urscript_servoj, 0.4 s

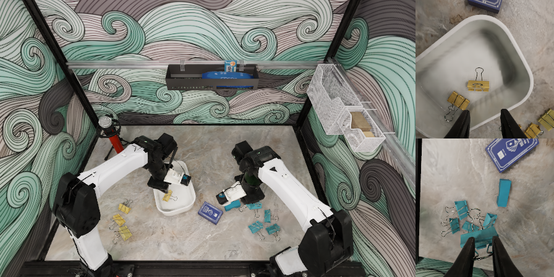R joints 25 83 75 -80 -5 -85, 213 -187 169, -2 9 -100, 93 36 1, 18. L joints -31 104 88 -72 8 73, 283 105 130, -4 -14 -99, -97 25 0, 37. Camera -134 -60 893, 66 0 -75, 0 -100 0
servoj([0.4381, 1.4513, 1.3016, -1.4026, -0.0914, -1.4916]) # right
rq_move(205) # right
servoj([-0.5463, 1.8218, 1.5336, -1.2483, 0.1381, 1.2717]) # left
rq_move(154) # left

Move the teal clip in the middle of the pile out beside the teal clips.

servoj([0.4250, 1.4476, 1.2932, -1.4173, -0.0718, -1.4966]) # right
rq_move(255) # right
servoj([-0.5524, 1.8767, 1.5416, -1.2022, 0.1452, 1.3200]) # left
rq_move(152) # left
